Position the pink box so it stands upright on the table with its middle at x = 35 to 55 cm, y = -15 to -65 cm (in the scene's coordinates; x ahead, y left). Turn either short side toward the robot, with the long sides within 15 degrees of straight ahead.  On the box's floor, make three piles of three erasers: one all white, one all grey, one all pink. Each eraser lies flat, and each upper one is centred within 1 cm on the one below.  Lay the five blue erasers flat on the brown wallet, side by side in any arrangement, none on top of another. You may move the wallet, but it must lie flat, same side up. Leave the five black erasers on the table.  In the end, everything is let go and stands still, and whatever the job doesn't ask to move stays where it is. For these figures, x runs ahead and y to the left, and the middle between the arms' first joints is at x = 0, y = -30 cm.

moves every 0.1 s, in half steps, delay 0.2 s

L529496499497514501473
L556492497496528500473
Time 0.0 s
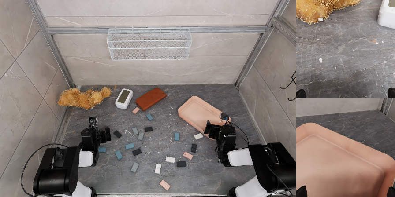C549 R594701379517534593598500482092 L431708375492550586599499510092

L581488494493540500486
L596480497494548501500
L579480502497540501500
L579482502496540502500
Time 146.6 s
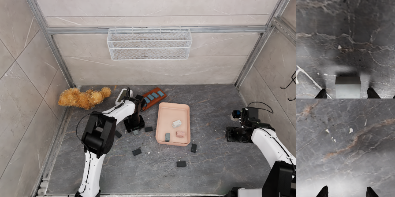C549 R605699356504592539600500491044 L480719376500600498593501538044

L500498500500500500482
L500498500500500500489
L502484504506500499489
L503472507509500496489
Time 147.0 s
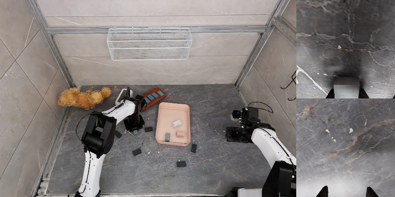C549 R605699356504592539600500491044 L480719376500600498593501538023

L503446507509500496490
L505418508510500495490
L518406504514504497490
L533402504518510497490
L558396494522518502490
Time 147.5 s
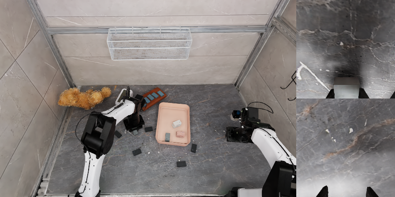C549 R605699356504592539600500491044 L480716376500600498593501538023

L579392483525524506490
L590404481523528505490
L585416480521528504490
L570432483518524504490
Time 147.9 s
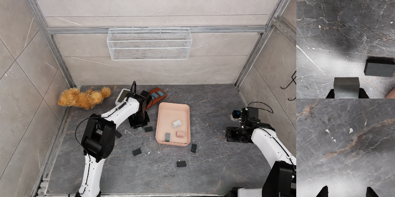C549 R605699356504592539600500491044 L492704374500600507597498526023

L569450484511524505490
L573466485507526504490
L576484484502528504490
L581506476491530506490
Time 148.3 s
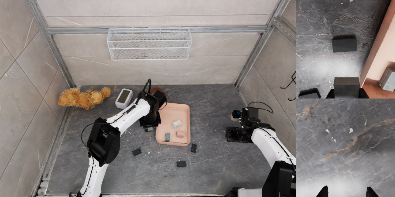C549 R605699356504592539600500491044 L503697372501599512599497514023

L580514470483530508490
L567508476484526507490
L551506471482522505490
L538502465480520506490
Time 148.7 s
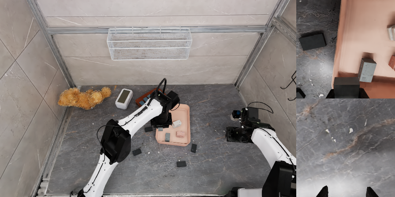C549 R605699356504592539600500491044 L517698371502599510600498500023

L532514468482518505490
L523532463482516505490
L507532462483512508490
L508532476490508505490
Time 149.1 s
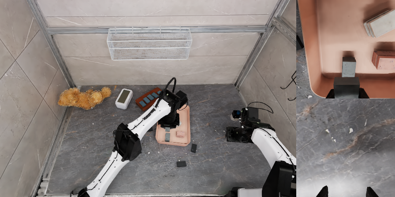C549 R605699356504592539600500491044 L525699369502600504600498491023

L507534488493504503490
L510528492
L512526496
L513522499
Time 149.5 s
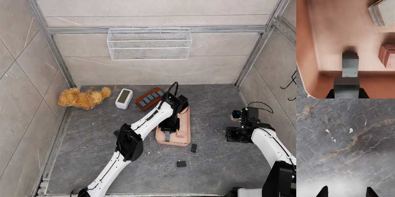C549 R605699356504592539600500491044 L525705366498600497599502488024

L512522496
L514510500503502495490
L519494503508502491490
L519490503508502491490
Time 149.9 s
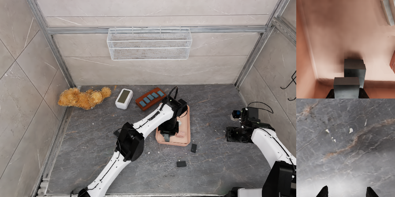C549 R605699356504592539600500491044 L524711365495600495599504488024

L516488501507502493490
L516490501507502493490
L514490500506502494490
L514490500506502494490
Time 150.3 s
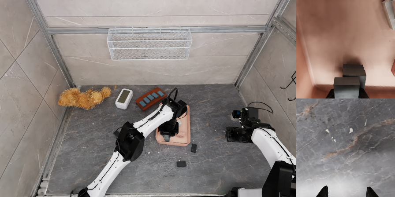C549 R605699356504592539600500491044 L524713365497600496599503488024

L514488500505502496490
L513488499505502496490
L513488499505502496490
L514488500505502496490
L513488499503502495490
L513488499503502495490
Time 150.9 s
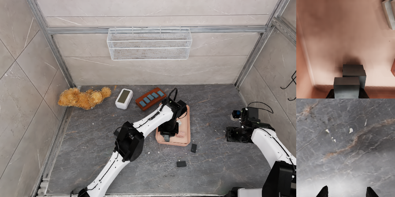C549 R605699356504592539600500491044 L525713366497600496599503488024

L512490500
L509490501
L503490499
L496490500
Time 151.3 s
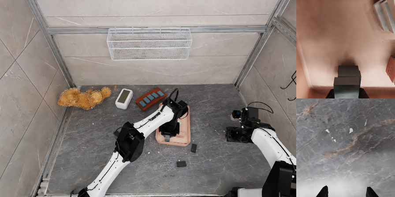C549 R605699356504592539600500491044 L527713366499600498599501486024

L494490501
L493490500
L493492500
L494494499
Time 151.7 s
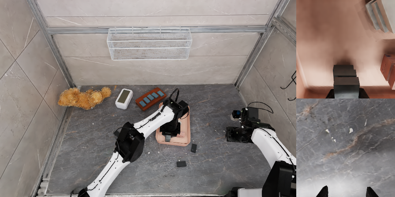C549 R605699356504592539600500491044 L527713365500600498599500486024

L494498499
L497502498
L497502498
hold
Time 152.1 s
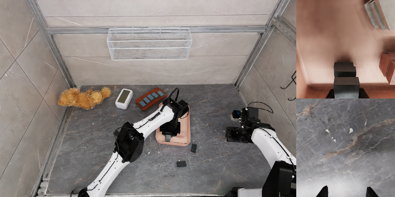C549 R605699356504592539600500491044 L527712365500600499599500486024

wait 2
L500508500
L500514500498500503490
L500514500498500503522
L499512502499500502522
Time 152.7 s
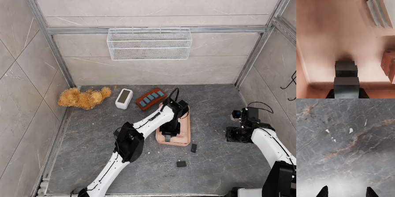C549 R605699356504592539600500491044 L527712365499600498599500486024

L499514502499500502515
L500516500
L502500501501500498500
L504482505505500496500
